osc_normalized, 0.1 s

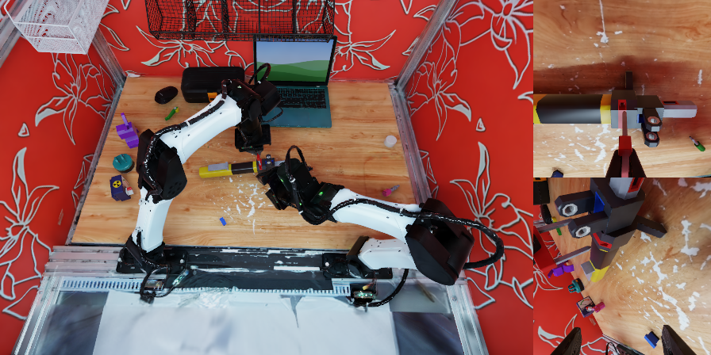R 215 -25 102, 46 62 -64, -49 -42 -76, 62. L 316 0 129, 2 -15 -99, 7 -99 15, 8. Camera -154 -33 869, 46 0 -89, 2 -100 1

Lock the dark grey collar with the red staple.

[0.000, 0.000, 0.000, 0.000, 0.000, 0.000, -0.30, 0.000, 0.000, 0.000, 0.002, -0.003, 0.003, 0.96]
